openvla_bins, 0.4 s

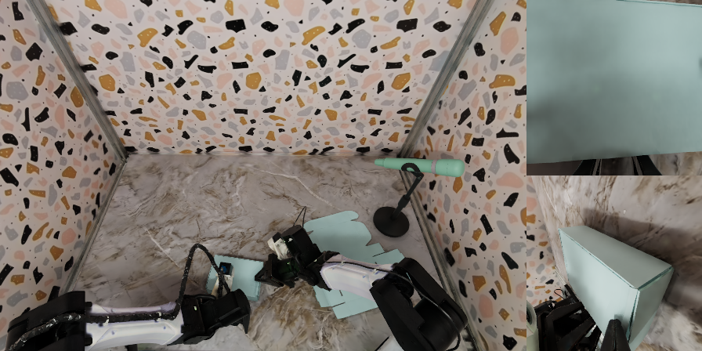R -12 294 809, -77 39 50, 64 53 56, 0. L -94 355 800, 19 13 97, 98 5 -20, 24. Camera 859, -1 -65 -76

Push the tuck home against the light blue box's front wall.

128 128 128 127 127 127 0 127 128 128 128 128 129 65
